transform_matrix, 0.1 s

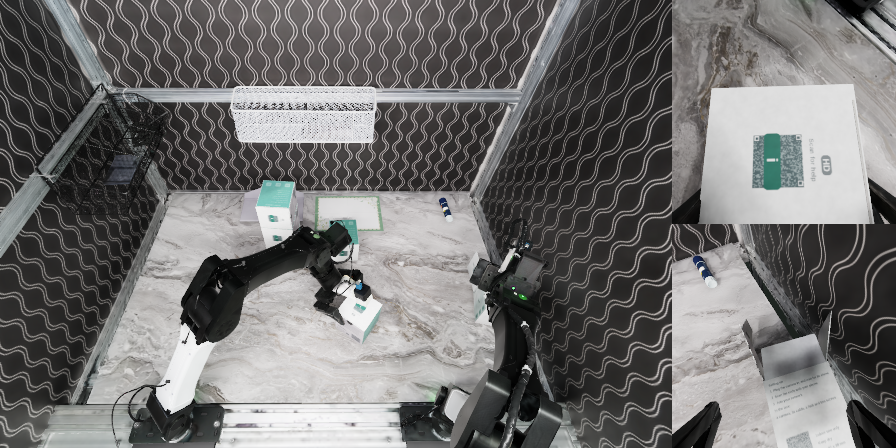R 301 -476 161, 65 -37 -66, -49 -87 0, 92. L 256 -95 83, -36 -52 -77, -81 59 -1, 91. Camera -123 -47 895, 63 -1 -78, -1 -100 1
right matrix: 0.575 -0.491 0.654 0.301 -0.321 -0.871 -0.372 -0.476 0.752 0.004 -0.659 0.161; gripper: 0.092
left matrix: -0.461 -0.809 -0.365 0.256 -0.623 0.588 -0.516 -0.095 0.632 -0.011 -0.775 0.083; gripper: 0.091

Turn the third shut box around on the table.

right matrix: 0.576 -0.491 0.654 0.301 -0.321 -0.871 -0.372 -0.476 0.752 0.004 -0.659 0.161
left matrix: -0.450 -0.814 -0.368 0.259 -0.633 0.581 -0.511 -0.092 0.630 0.003 -0.777 0.089; gripper: 0.092
